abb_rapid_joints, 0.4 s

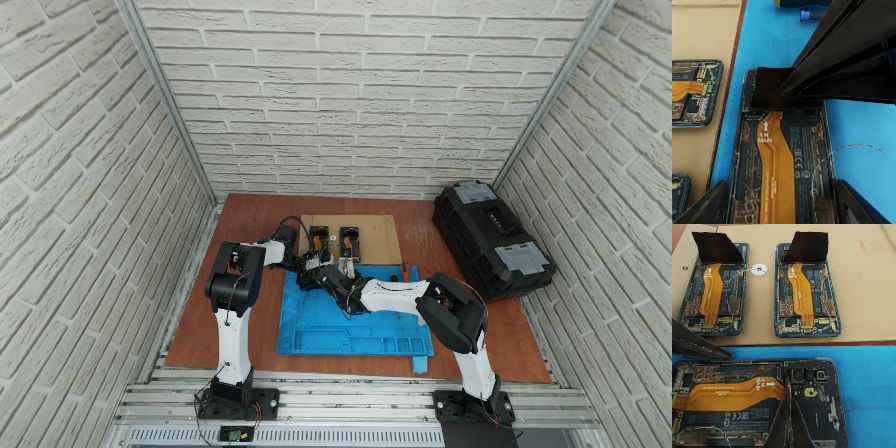R joints 56 120 75 -12 39 43, 361 29 48, 76 -2 -65, 0 -100 2, 1. L joints -11 122 73 -28 49 73, 374 101 21, 0 -77 -63, -100 0 0, 77. Camera -123 71 894, 64 -1 -77, 1 -100 2
T_ROB_R: MoveAbsJ [56.0,120.0,75.3,-12.3,39.3,42.6], vmax, fine, tool0;
T_ROB_R: g_MoveTo 1.3;
T_ROB_L: MoveAbsJ [-10.9,121.6,72.6,-27.5,49.2,72.6], vmax, fine, tool0;
T_ROB_L: g_MoveTo 77.5;

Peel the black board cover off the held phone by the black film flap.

T_ROB_R: MoveAbsJ [57.0,104.0,66.7,-19.2,40.7,43.9], vmax, fine, tool0;
T_ROB_R: g_MoveTo 0.0;
T_ROB_L: MoveAbsJ [-10.9,121.8,72.7,-28.4,47.9,72.9], vmax, fine, tool0;
T_ROB_L: g_MoveTo 36.5;
